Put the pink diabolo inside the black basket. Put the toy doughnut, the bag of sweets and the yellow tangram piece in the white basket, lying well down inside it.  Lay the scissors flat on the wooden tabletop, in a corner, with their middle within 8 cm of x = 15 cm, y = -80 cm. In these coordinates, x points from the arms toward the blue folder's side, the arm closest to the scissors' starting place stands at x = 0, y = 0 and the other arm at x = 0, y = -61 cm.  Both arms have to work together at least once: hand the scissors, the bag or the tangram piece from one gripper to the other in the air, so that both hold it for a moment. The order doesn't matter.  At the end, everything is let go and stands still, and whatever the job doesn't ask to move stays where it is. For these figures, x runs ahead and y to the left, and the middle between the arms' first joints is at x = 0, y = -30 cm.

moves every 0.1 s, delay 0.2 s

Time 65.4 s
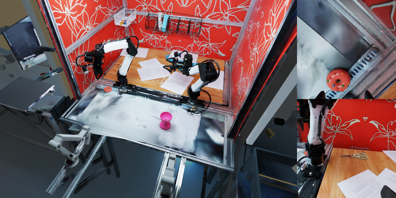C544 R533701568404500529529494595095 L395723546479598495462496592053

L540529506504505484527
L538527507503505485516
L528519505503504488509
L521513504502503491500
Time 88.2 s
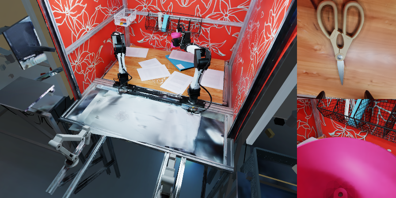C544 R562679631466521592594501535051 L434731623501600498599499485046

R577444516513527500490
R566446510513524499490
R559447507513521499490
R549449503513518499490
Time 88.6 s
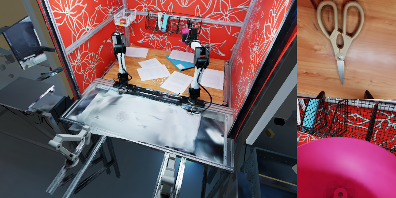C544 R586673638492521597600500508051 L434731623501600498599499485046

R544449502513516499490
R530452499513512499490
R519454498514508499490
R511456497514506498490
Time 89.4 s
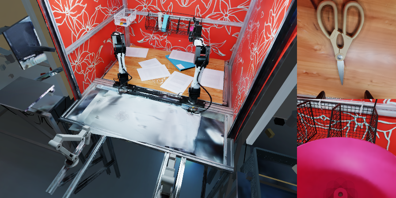C544 R601671641509522597600499491051 L434731623501600498599499485046

R505464497512502499490
R503472497510501499490
R501479497507501499490
R500485497505500500490
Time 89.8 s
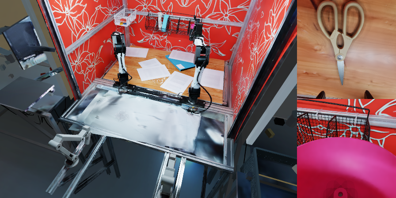C544 R603664641512516598599499488051 L434731623501600498599499485046

R500489496503500500490
R499492497
R499496498
hold
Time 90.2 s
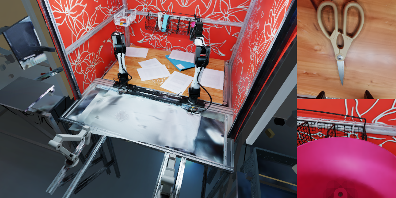C544 R603660640513511599599499487051 L434731623501600498599499485046

R499504501
R499504501
R499504501
R499504501
R499504501
R500504501
R500504501
R499504501
R501504508 L499505498
R502504516500501500490 L498510496
R503505530 L496519493
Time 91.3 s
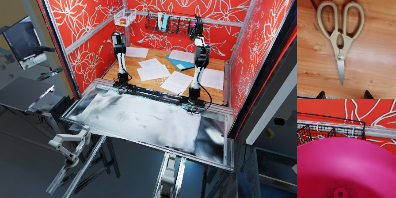C544 R603659640513510599599499487051 L434731623501600498599499485046

R505511542499502500490 L495526491
R507515553499503500490 L492533490
R509515557500504500490 L491536491501503500500
R510512557501505500490 L490537494502504500500
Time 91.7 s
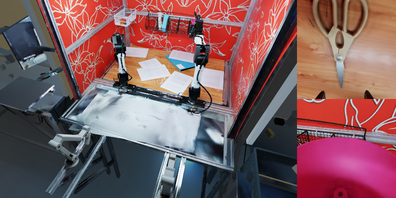C544 R604657648514508599599499486051 L434737620501600497599498487046

R511510555501505500490 L491535497503504500500
R511510550500505500490 L493532500503504500500
R512513547499504500490 L494530501503504500500
R511519541496504500490 L496525503502503500500
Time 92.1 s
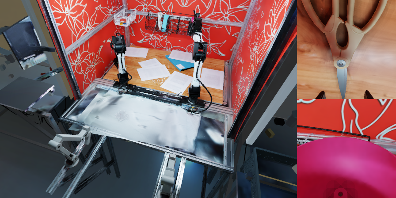C544 R608657666517504598599500483051 L431748616501600496599498487046

R509525538495504500490 L498523503
R508532531492503501490 L499518502
R507536526491503501490 L500515501
R506540519489503501490 L500511499499502499500
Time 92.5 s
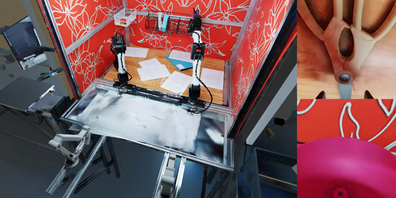C544 R609655678519500598598500481051 L430755616501600499599499486046

R506541515489503501490 L500509498498502499500
R505543512489503502490 L501508497497502499500
R505542511489503502490 L501507496497502498500
R504540511490502502490 L501507495497502498500
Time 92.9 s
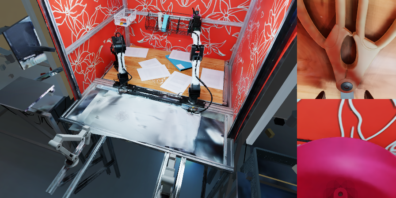C544 R610659683521504598598500479051 L430756617500600501599500486046

R504538511491502501490 L501507496497502499500
R504536509491502501490 L501506496497502499500
R504533508492502501490 L501504497
R503528507493502501490 L501502498
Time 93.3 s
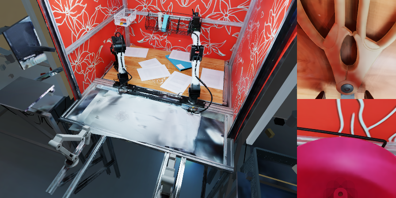C544 R611664684521509597598500479051 L430757617501600499599499485046

R503525507495502501490
R503523507495502500490
R503524507495502500490
R502524507495501500490
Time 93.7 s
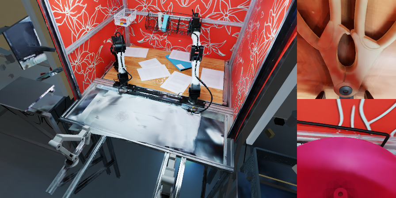C544 R611666684522511597598500478051 L430758616501600498599499484046

R502524506495501500490
R502523506495501500490
R502519504496501500490
R501514503497501500490
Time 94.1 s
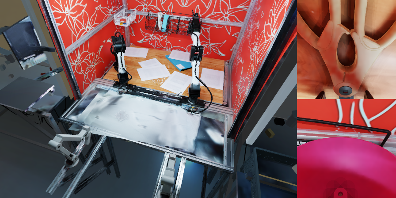C544 R611668685522512597597500477051 L430758616501600498599499484046

R500508501
hold
hold
R499497500
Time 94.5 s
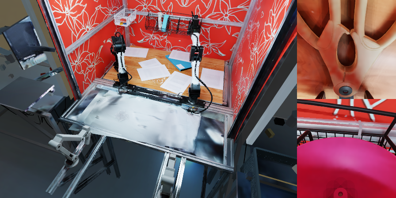C544 R612673686523516596597499476051 L430758616501600498599499484046

R499496499
R499496499
R500496499
R500496498
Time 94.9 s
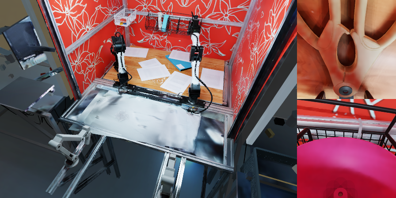C544 R612673686524516596597499476051 L430758616501600498599499484046

R500497498
R499497498
R500497498
R500497498500499500514 L500500500500500500460
R500497498500500500512 L500500500500500500460
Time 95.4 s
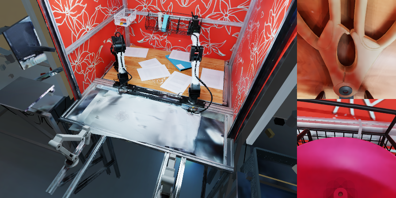C544 R612673686524515596597499476051 L430758616501600498599499484046

R499497499500499500510 L500500500500500500474
R498497499 L500500500500500500486
R499497499 L500500500500500500486
R498497499 L500500500500500500486
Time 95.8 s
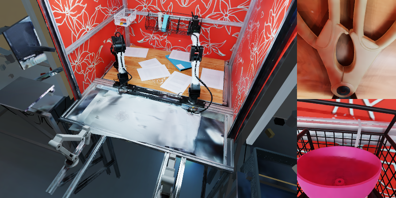C544 R612673686524515596597499476062 L430758616501600498599499484015

R499497499
R499497499
R499497499
R499497499
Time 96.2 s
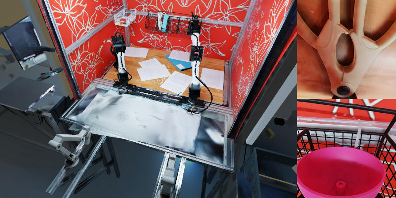C544 R612673686524515596597499476062 L430758616501600498599499484015

R499497499
R499497500
R500497500
R500497499
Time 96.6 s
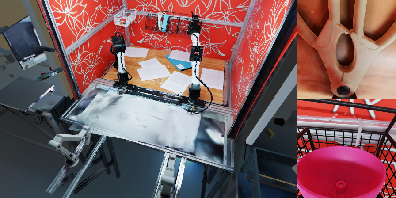C544 R612673686523516596597499476062 L430758616501600498599499484015

R500497499
R500497500
R500497500
R500497500
R500497500
R499497497 L500497500
R499497494 L500495500
R498497490 L500489500
R498495488 L500484500
R496493483503501500500 L501476500
R495491479504501500500 L501469503502501500490
